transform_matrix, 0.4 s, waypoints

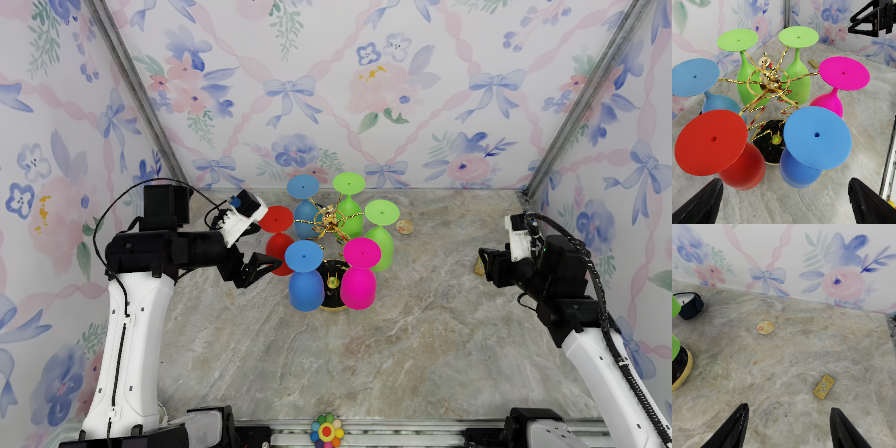R 339 -280 247, 85 18 -49, 20 -98 0, 60. L 281 203 348, 45 -71 -55, -85 -53 0, 92. Camera -110 62 902, 62 1 -78, 1 -100 -1
right matrix: 0.480 0.200 0.854 0.339 0.093 -0.980 0.176 -0.280 0.872 -0.005 -0.489 0.247; gripper: 0.060
left matrix: 0.289 -0.846 0.448 0.281 -0.463 -0.534 -0.708 0.203 0.838 -0.003 -0.546 0.348; gripper: 0.092

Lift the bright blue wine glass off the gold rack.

left matrix: 0.255 -0.879 0.404 0.269 -0.444 -0.477 -0.758 0.188 0.859 0.014 -0.512 0.342
